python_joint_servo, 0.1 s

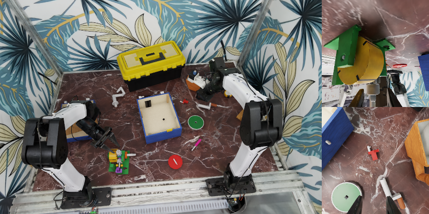R joints 4 101 80 -48 -15 -40, 405 -232 132, 32 29 -90, 72 -69 3, 34. L joints -5 98 58 -75 38 -49, 184 185 86, -41 -58 -70, 80 -60 3, 34. Camera -139 -7 882, 55 -3 -84, -8 -100 -1
right.servo_j([0.065, 1.759, 1.403, -0.833, -0.269, -0.696])
right.gripper.move(0.034)
left.servo_j([-0.089, 1.717, 1.011, -1.306, 0.659, -0.859])
left.gripper.move(0.034)

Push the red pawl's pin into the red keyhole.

right.servo_j([0.049, 1.921, 1.345, -0.615, -0.407, -1.019])
left.servo_j([-0.049, 1.666, 1.161, -1.434, 0.545, -0.712])
